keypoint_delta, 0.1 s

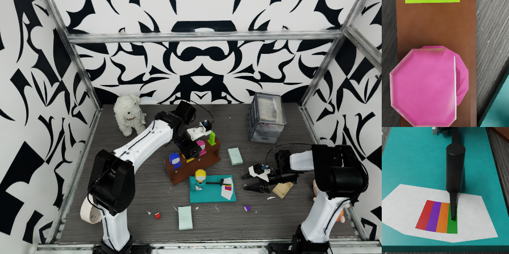R 226 849 385, -91 42 -3, -3 0 100, 45. L 5 736 481, 33 92 18, 49 0 -87, 67. Camera 889, 0 78 63, 100 0 0

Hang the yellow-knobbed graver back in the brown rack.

R500500500500500495500500504 L496508502500501497493500504
